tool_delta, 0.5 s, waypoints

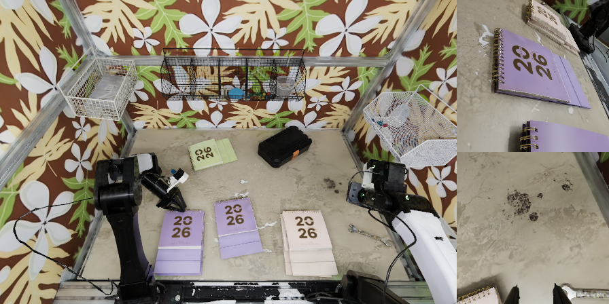R 432 629 322, 20 82 53, 94 0 -35, 29. L -178 762 333, 70 61 -38, -2 -51 -86, 22. Camera 795, 0 78 63, 100 0 0

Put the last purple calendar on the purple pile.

R500500500500500500501 L609497507510480498501
